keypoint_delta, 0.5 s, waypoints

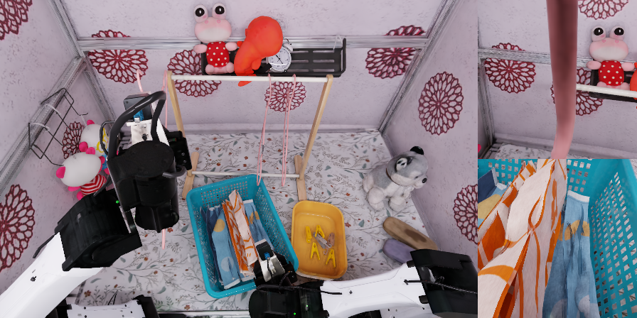R 66 760 283, -27 42 87, 92 -16 36, 40. L -148 342 363, -19 2 98, 98 -1 19, 4. Camera 886, 0 77 64, 100 1 0

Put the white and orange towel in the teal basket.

R503473484497493503507493503 L483546530531528499539529506
